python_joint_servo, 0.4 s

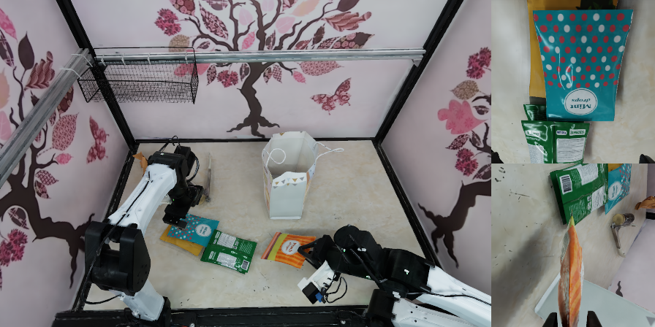R joints 57 40 38 -39 1 -90, 140 -101 183, 44 61 -66, 37 55 75, 21. L joints -12 95 83 -79 4 -83, 281 234 152, -3 -6 -100, 95 -32 -1, 93. Camera -129 63 884, 64 -1 -76, -2 -100 0
right.servo_j([0.995, 0.702, 0.655, -0.675, 0.020, -1.572])
right.gripper.move(0.021)
left.servo_j([-0.215, 1.659, 1.442, -1.372, 0.073, -1.441])
left.gripper.move(0.093)

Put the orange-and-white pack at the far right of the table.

right.servo_j([0.844, 0.694, 0.805, -1.059, 0.008, -1.571])
right.gripper.move(0.017)
left.servo_j([-0.185, 1.656, 1.423, -1.337, 0.007, -1.435])
left.gripper.move(0.094)
